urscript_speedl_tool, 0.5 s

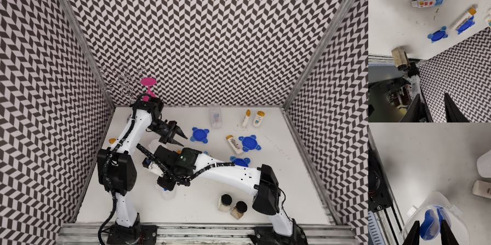R -98 740 286, -41 91 5, 35 10 93, 24. L -15 658 432, 77 61 -16, 45 -35 82, 32. Camera 887, -1 78 63, 100 2 0

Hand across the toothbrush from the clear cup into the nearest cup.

speedl(in_tool([-0.018, 0.004, -0.007, -0.01, -0.10, 0.02]), a=5) # right
rq_move(148) # right
speedl(in_tool([0.001, 0.000, 0.000, 0.00, 0.00, 0.00]), a=5) # left
rq_move(166) # left
